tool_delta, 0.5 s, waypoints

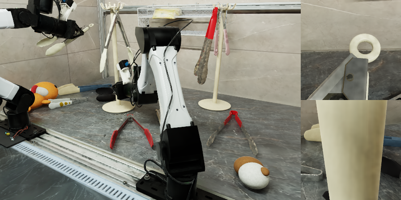R -143 282 931, -67 10 74, 74 -1 67, 17. L -288 64 970, 49 25 84, 86 4 -51, 13. Camera 372, 0 34 94, 100 0 0

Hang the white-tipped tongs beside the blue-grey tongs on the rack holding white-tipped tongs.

R500490506503501503483 L500500500500500500487
